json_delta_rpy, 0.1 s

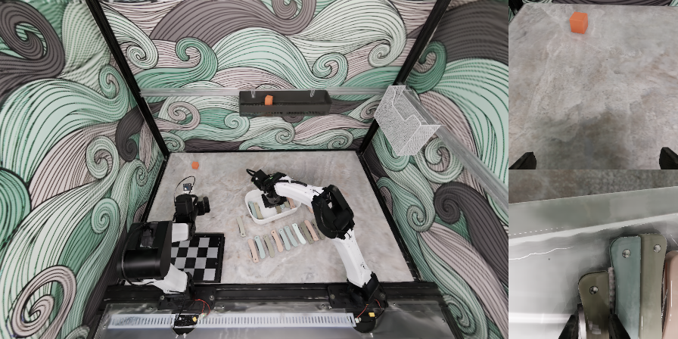R 388 -41 21, 29 -18 -94, 20 -95 24, 23. L 379 332 63, 85 9 -52, 11 -99 1, 93. Camera -125 58 876, 64 0 -76, -1 -100 -1

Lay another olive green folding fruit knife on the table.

{"right": {"position": {"x": -1.2, "y": 0.6, "z": 16.3}, "rotation": {"roll": 0.0, "pitch": 0.3, "yaw": -0.1}, "grip": 0.13}}
